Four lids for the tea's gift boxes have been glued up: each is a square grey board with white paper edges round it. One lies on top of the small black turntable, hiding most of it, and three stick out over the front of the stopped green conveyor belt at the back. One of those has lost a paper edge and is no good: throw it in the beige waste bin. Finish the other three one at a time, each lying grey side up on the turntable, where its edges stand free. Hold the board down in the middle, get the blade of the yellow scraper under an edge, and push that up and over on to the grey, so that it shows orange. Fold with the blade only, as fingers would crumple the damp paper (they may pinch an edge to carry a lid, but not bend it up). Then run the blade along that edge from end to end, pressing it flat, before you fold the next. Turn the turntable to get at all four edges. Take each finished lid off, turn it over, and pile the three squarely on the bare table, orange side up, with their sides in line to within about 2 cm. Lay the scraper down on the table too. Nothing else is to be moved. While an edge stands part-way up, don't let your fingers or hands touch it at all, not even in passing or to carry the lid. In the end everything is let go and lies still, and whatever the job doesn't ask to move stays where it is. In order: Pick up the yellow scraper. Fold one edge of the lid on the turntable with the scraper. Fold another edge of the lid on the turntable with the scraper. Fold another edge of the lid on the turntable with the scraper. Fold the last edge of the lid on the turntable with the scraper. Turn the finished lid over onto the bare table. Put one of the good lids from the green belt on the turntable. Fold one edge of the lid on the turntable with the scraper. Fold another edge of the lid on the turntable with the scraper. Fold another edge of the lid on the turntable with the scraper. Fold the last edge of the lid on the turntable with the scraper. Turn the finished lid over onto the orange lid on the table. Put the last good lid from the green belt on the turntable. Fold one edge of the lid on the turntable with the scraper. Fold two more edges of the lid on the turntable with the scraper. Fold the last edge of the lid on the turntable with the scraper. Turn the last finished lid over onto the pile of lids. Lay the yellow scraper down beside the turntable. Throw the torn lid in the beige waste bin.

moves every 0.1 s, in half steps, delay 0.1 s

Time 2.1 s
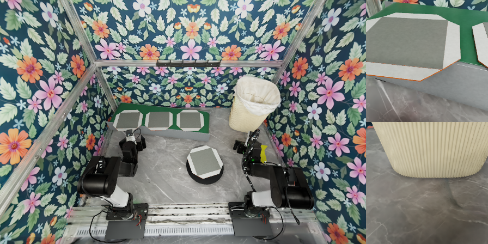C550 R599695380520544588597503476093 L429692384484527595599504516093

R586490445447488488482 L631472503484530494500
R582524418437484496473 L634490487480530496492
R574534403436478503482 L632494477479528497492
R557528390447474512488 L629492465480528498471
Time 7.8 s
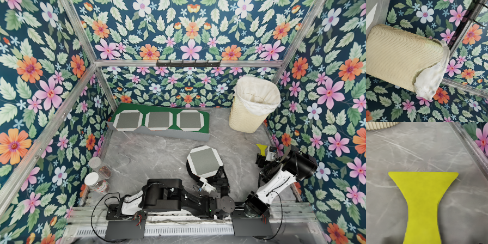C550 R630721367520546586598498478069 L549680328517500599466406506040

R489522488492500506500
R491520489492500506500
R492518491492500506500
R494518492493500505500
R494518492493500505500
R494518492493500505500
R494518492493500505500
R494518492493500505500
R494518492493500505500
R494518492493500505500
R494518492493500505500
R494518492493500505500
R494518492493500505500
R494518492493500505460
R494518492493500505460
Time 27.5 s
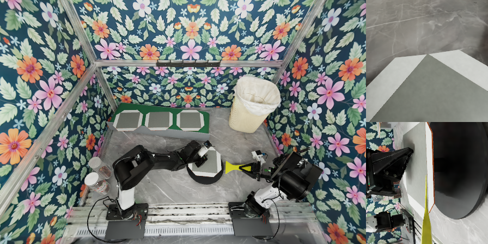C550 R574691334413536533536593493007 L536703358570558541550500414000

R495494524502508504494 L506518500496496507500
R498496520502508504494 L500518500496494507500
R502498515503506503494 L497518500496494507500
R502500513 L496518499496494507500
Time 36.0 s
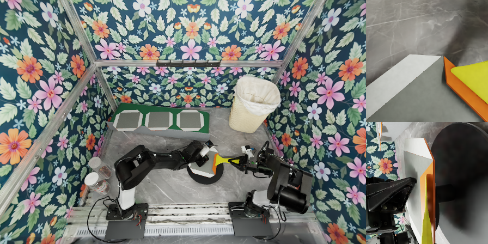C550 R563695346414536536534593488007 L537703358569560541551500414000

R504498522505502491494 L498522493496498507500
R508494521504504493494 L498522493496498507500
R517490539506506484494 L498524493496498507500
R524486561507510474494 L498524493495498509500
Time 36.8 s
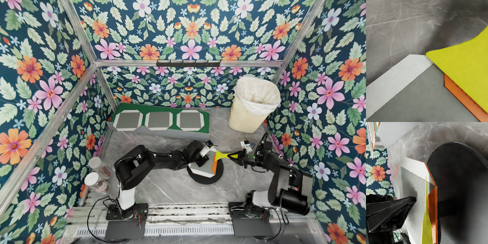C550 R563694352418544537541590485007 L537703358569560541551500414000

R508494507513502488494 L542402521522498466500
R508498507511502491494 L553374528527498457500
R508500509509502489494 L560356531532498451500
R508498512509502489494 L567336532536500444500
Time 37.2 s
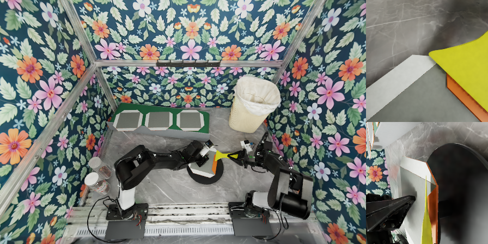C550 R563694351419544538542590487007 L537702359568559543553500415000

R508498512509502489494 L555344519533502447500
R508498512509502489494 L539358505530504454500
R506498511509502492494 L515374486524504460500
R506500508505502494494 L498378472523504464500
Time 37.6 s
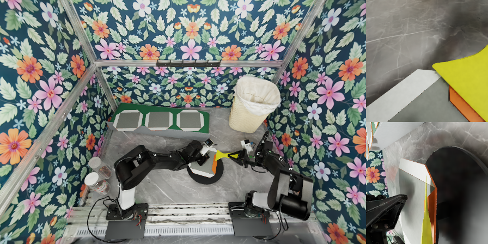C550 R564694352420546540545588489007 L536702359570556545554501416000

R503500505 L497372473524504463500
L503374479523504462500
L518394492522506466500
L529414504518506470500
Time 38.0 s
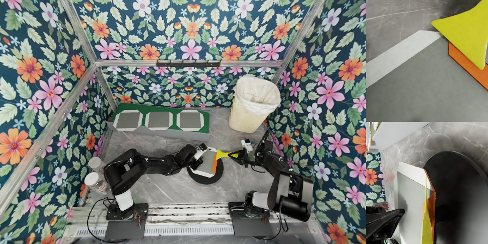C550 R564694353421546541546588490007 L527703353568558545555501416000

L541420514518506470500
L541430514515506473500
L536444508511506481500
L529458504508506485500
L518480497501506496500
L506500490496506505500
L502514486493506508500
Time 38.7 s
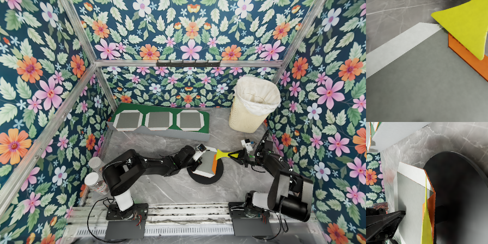C550 R564694353421546541546588490007 L527703353568558545555501416000

L496524483491506511500
L496524483491506511500
L496524483491506511500
L497524482492506509500
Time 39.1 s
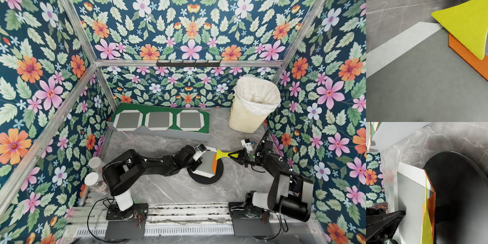C550 R564694353421546541547588490007 L527703353567559545555501416000

L496524483492506509500
L496524483492506509500
L497524482492506509500
L497524482492506509500
L496524483492506509500
L496524483492506509500
L496524483492506509500
L497524482492506509500
L497524482492506509500
L496524483492506509500
R500510494499498502494 L496524483492506509500
R496518489497496503494 L496524483492506509500
R492522469488494505494 L497524482492506509500
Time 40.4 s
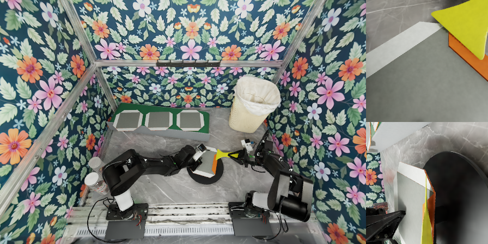C550 R564694353421546541547588490007 L527703353567559545555501416000

R487522448478494507494 L497524482492506509500
R481520430478490507494 L496524483492506509500
R479518418479488506494 L496524483492506509500
R479516412485484502494 L497524482492506509500
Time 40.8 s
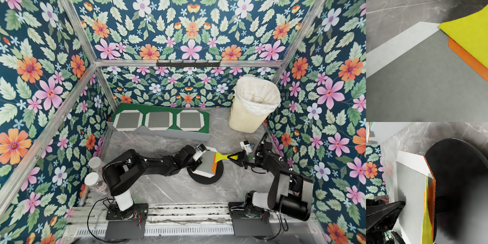C550 R562694347418546535545588489007 L527703353567559545555501416000

R481514409489482501494 L496524483492506509500
R481514409490480502494 L496524483492506509500
R483514408492480501494 L497524482492506509500
R481514406492478501494 L497524482492506509500
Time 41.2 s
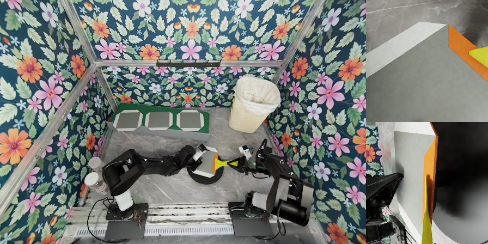C550 R560694338416546528546588493007 L527703353567559545555501416000

R480514405492478501494 L496524483492506509500
R480508405490476502494 L496524483492506509500
R478502406490476505494 L496524483492506509500
R485480423492480509494 L496524483494506510500
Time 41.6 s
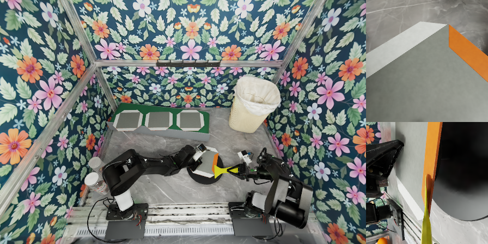C550 R559695329414546522547588498007 L527703353567559545555501416000

R490458441495482514494 L495524485494506510500
R498448463497488516494 L496524483492506509500
R503446484501492514494 L496524483492506509500
R511466496499498510494 L497522492492506509500
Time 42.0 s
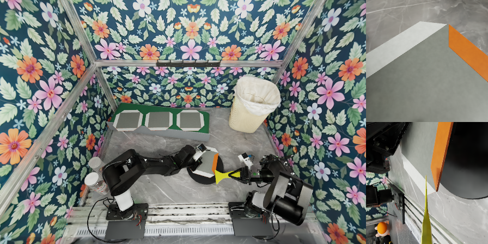C550 R560690323412544517545589504007 L527703353567559545554501416000

R519484503496502507494 L497522497493506508500
R530496508492506509494 L500520506493504508500
R536500513492508509494 L505520512495504506500
R544500517492510509494 L511518518496502505500
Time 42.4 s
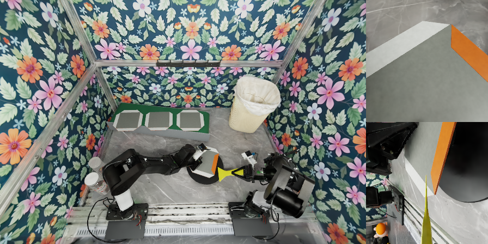C550 R565690326412543520545589504007 L527703354567560543553501415000

R544500520492510509494 L515518516496504505500
R545498521492512509494 L519516514
R547498522492512512494 L522516511497504503500
R543498524492514512494 L525514508
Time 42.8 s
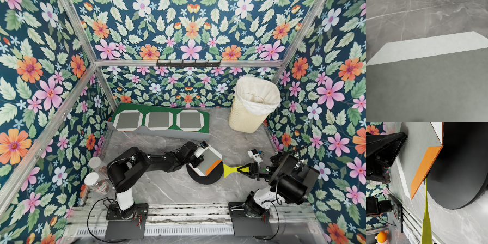C550 R574691331413543525545589500007 L530703358568560543553501415000

R540496527492514515494 L526514507
R524492527494514516494 L531514504
R513488530495514517494 L531516501
R493484529496512520494 L530516497
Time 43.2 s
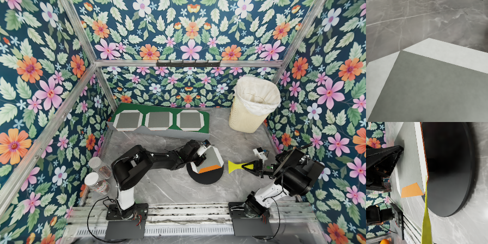C550 R579692336414542529543590498007 L534703359569559542552500415000

R482478530494510522494 L527516497
R476480524493506520494 L518516497
R477482517493504517494 L508516499
R485486511494506516494 L504516498
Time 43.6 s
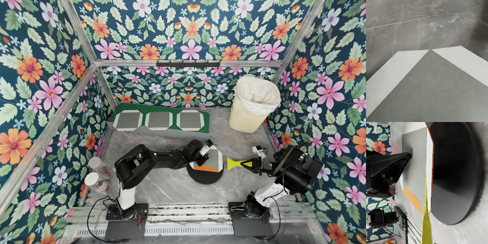C550 R577691339412539529540592499007 L537703359569560541551500414000

R491488508494506513494 L504516498
R495488506494508513494 L504516498
R493488505494506513494 L503516500
R495488503494506513494 L503516500
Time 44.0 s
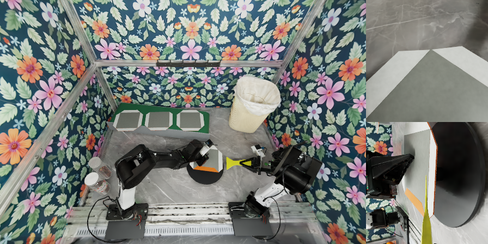C550 R577691339412538529540592499007 L537703359569560541551500414000

R495488503494506513494 L503516500
R496490502492506512494 L504516498
R494490500492504509494 L504516498
R494492498493502508494 L504516498
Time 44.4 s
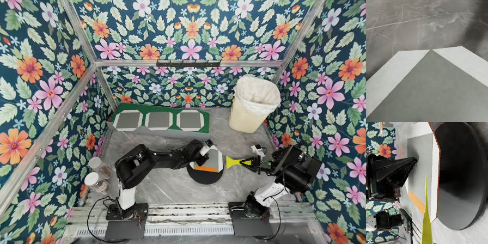C550 R577690340412536531536593497007 L537703359569560541551500414000

R497496497496500505494 L503516500
R497498497 L503516500
L503516500
L504516498
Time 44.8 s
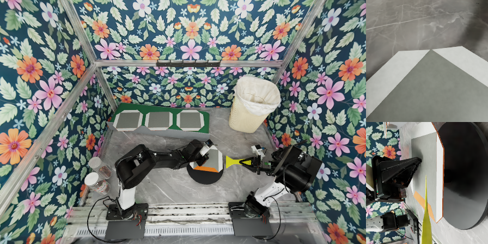C550 R576689340411534531534594494007 L537703359569560541551500414000

L504516498
R510528506499498486494 L503518497499496504500
R519554514495494472494 L501520496498496506500
R520568523496492465494 L498520493496496507500
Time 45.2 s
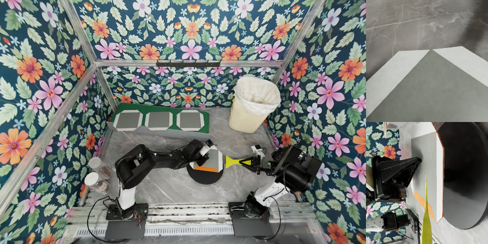C550 R576691340412536530536593493007 L537703359569560541551500414000

R520574528497492460494 L498522490495496509500
R506554532500496473494 L497522492495496509500
R495534536502498486494 L497522492495496509500
R483512528504500495494 L498522490495498509500
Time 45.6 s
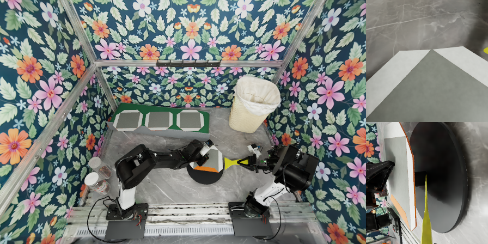C550 R575698344415546524546588493007 L537703359568560542552501414000

R479498521505500504494 L498522490495498509500
R479484511506500511494 L497522492495498509500
R482472500508500515494 L498522490493498508500
R484470497508502515494 L497522492493498508500
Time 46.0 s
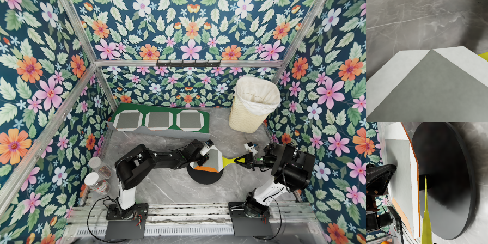C550 R572697345413543523543590494007 L537703359568560542552501414000

R487468497508502515494 L498522490495498506500
R486476507507504514494 L498522490496498507500
R487484515506504511494 L498522490496498507500
R486494525508504507494 L497522492496498507500
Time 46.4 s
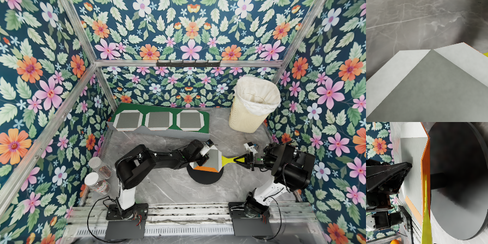C550 R570694345410537523537593494007 L537703359568560542552501415000

R485500532506506505494 L497522492495498506500
R487508539506506500494 L498522490495498506500
R490512542505504497494 L498522490495498506500
R491514537508504494494 L498522490496498507500
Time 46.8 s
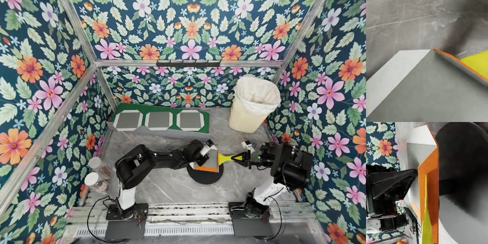C550 R567694348409536523535593493007 L537703359568560542552501415000

R495514533509502492494 L498522490496498507500
R499508523510502495494 L497522492496498507500
R501502514508502497494 L498522490495500506500
R504498522508504494494 L498522490495500506500
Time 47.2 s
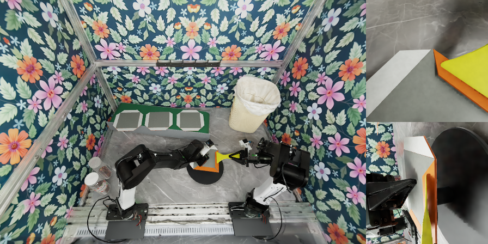C550 R566695351410537523536593492007 L537703359568560542552501415000

R508496533506506490494 L498522490495500506500
R511490557511506481494 L499522489495500506500
R516486575517506475494 L499522489495500506500
R514486568521504473494 L505502494500500500500
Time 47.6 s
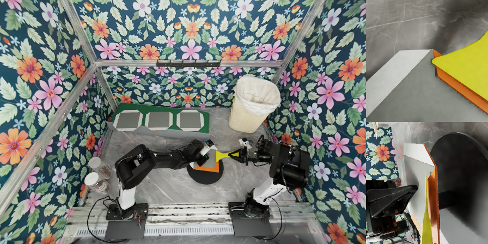C550 R565694356411539523538592491007 L537703359568560542552501415000

R513492552520504475494 L514482499504500493500
R510500522516502482494 L524454505510500482500
R509504502513502488494 L533426513515500473500
R508506499512502489494 L542400518520500465500
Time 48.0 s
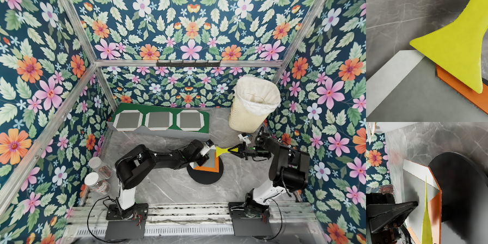C550 R565693359413544525543590493007 L537703359568560542552501415000

R507506501512502489494 L552374522527500454500
R510504506512502489494 L560354526532500448500
R512504511514502491494 L566334531536500444500
R512504511514502491494 L554340521533500447500
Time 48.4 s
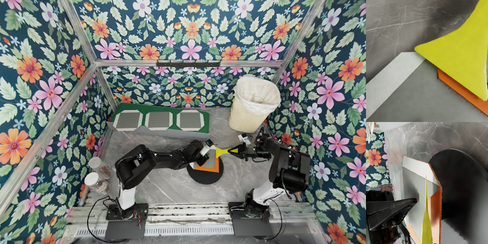C550 R565693358414544525544590493007 L538701360569558544553501415000

R512504511512502489494 L537352506529502451500
R508504509511500491494 L513364485527502457500
R506502508508500494494 L498366469526502459500
R503504505 L499362467526504459500
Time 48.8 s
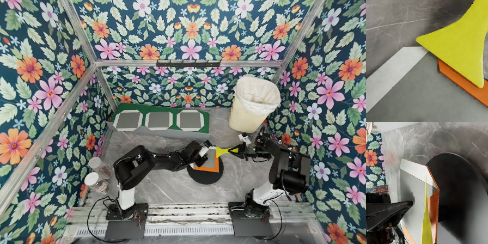C550 R566693359415546527547588497007 L533703357568558544554501416000

L504372471524504460500
L518388492522502463500
L527406505521502467500
L536418516519502469500
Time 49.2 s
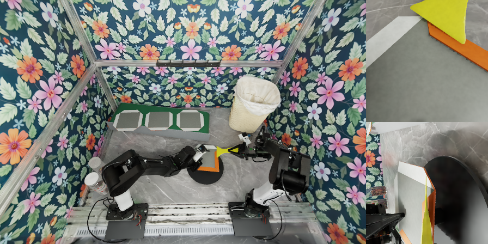C550 R566694359416546527548588498007 L527703352568559544554501416000

L537428519517502472500
L531442514513504479500
L524456505509504487500
L515478498502504494500
L505498491497504503500
L499510489495504506500
L495524485492504512500
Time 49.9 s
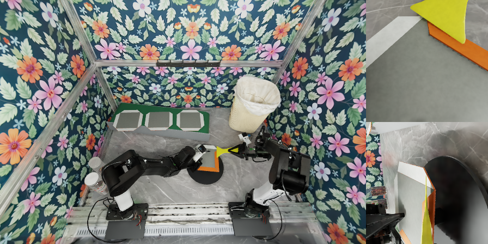C550 R566694359416546527548588498007 L527703352568559544554501416000

L495522485492504512500
L495522485494504510500
L495522485492504509500
L495522485493504508500
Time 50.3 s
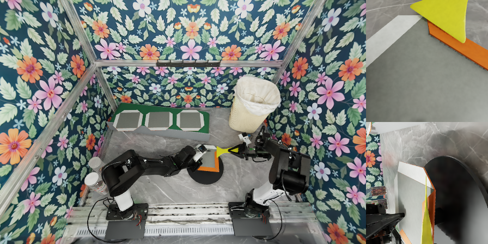C550 R566694359416546527548588498007 L527703352568559543554501416000

L495522485493504508500
L495522485493504508500
L495522485493504508500
L495522485492504509500
L495522485493504508500
L495522485493504508500
L495522485493504508500
L495522485493504508500
L495522485493504508500
R498508496500496500494 L495522485493504508500
R497518495498492499494 L495522485493504508500
R496520478490492502494 L495522485493504508500
R493520462482494503494 L495522485492504509500
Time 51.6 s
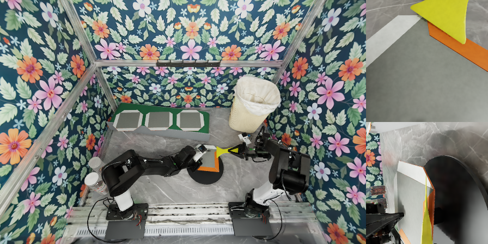C550 R565694359415545526546589498007 L527703352568559543554501416000

R495516448482494500494 L495522485493504508500
R495514439481494497494 L495522485493504508500
R495512429488494495494 L495522485493504508500
R495510424492494493494 L495522485493504508500
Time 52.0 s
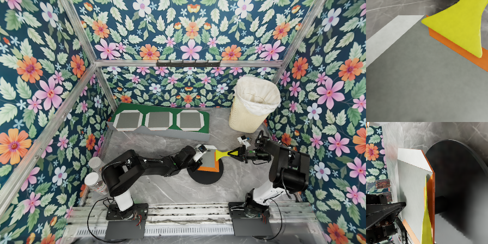C550 R564695354413544523544590495007 L527703352568560543554501416000

R495512418492494493494 L495522485493504508500
R495512418492494493494 L495522485493504508500
R493512417491494495494 L495522485493504508500
R493512414491494495494 L495522485493504508500
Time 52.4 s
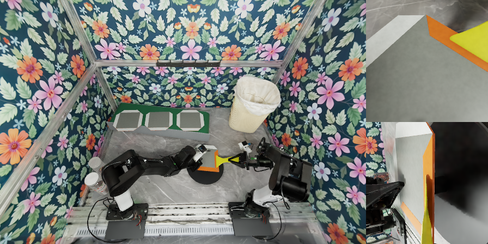C550 R563695343413544523544589495007 L527703352568560543554501416000

R491512413491492495494 L495522485493504508500
R490510411492490493494 L495522485493504508500
R487504412494488495494 L495522485493504508500
R486498410496486499494 L493522486495504509500
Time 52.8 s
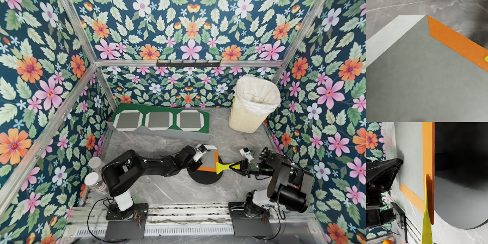C550 R562695333413544524544590495007 L527703352568559544554501416000

R491480425502486507494 L493522486495504509500
R495460442507488517494 L493522486495504509500
R502450464506490521494 L495522485493504508500
R504448480506494524494 L493522486493504508500
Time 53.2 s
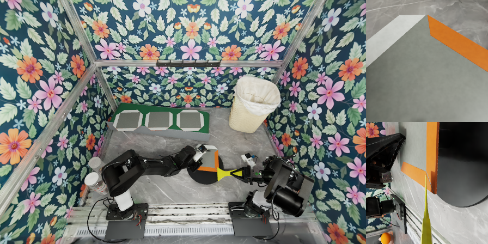C550 R563693325411540523541591498007 L527703352568559544554501416000

R515466495502496513494 L495522490493504508500
R524484503500498503494 L495520496493502508500
R536494508497498500494 L498520506493502508500
R546498511496500499494 L499518513495502506500
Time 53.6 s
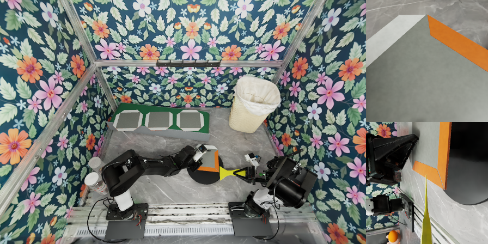C550 R566691326410537525538593500007 L527703352567560543553501415000

R552498516494502500494 L505518518496502505500
R554496518494504500494 L508518518
R552494519494506500494 L512516516
R550494522495506503494 L515516513497502503500
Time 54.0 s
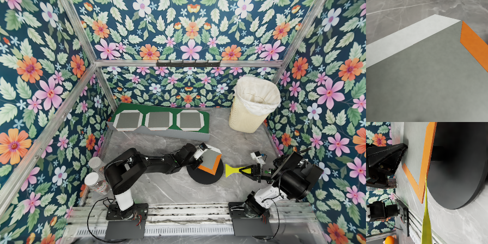C550 R575692330412539529540592497007 L528703355568560543553500415000

R534490525495506506494 L518514513
R520486528496506510494 L520514510
R499482528497506513494 L523514510499502502500
R488478532497506516494 L523512507
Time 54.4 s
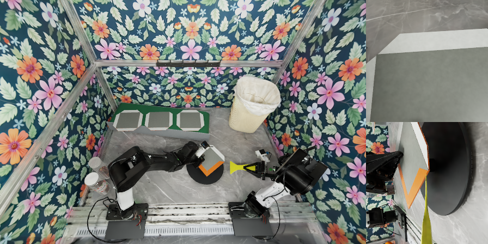C550 R581692334414539532540592496007 L532703358568560543553501415000

R480478525497502513494 L526514504
R482482521498498511494 L528514501
R490484515498500509494 L525514498
R495486512499502507494 L523516499
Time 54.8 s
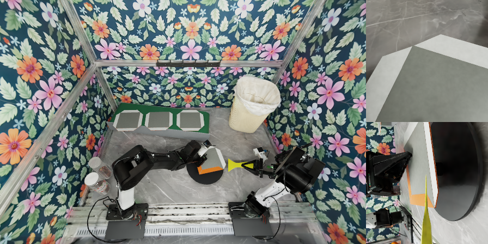C550 R578691336412536530537593496007 L535703359569559542552500415000

R499488510498502506494 L514516499
R501490508498502506494 L508514499
R499490507498502506494 L506516500
R499490507498502506494 L503516500
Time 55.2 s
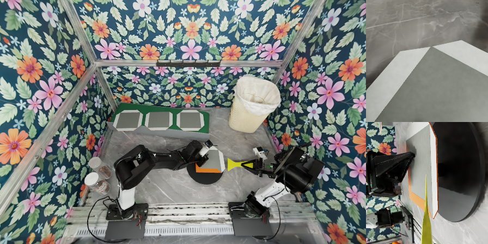C550 R578691337412536530537593496007 L536703359569559542552500414000

R499490504498502506494 L503516500
R497492503 L503514500
R497494500 L503516500
R497494497 L503514500
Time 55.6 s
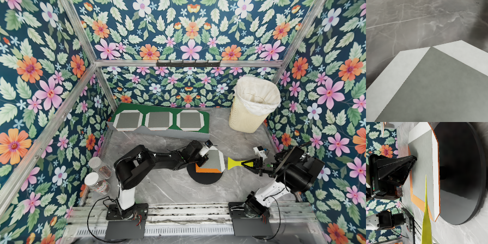C550 R578690338412535531535593496007 L536703359569559542552500414000

R497496497 L503514500
L503516500
L503516500
L503514500
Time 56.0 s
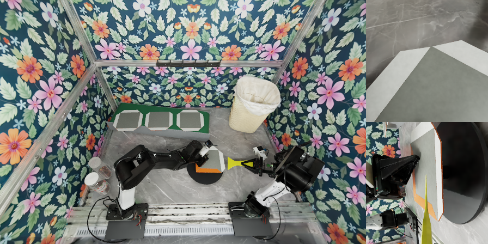C550 R578689338411534531534594495007 L536703359569559542552500414000

L503516500
R510528495498492485494 L503516497498498506500
R518556492495486469494 L501518496496498507500
R520570496496482462494 L500518494495498509500
R520574502497480460494 L498520493495498509500
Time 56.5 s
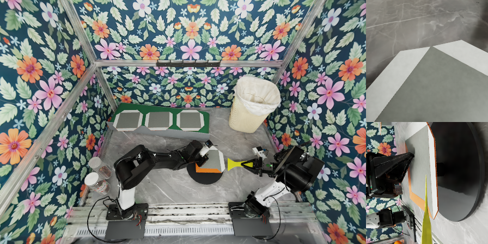C550 R579693337412540526540591493007 L536703359568560541552500414000

R505552515500486473494 L498520493495498509500
R492532527502494486494 L498520493496498507500
R482514527504496495494 L498520493496498507500
R479500524504498501494 L498520493496498507500
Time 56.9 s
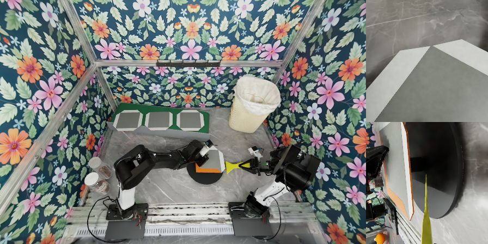C550 R576698339414547519547588495007 L536703359568561541552500414000

R481484513506500508494 L498520493496498507500
R485472502508500512494 L498520493496498507500
R489468498508502515494 L498520493496498507500
R489468498508502515494 L498520493496498507500
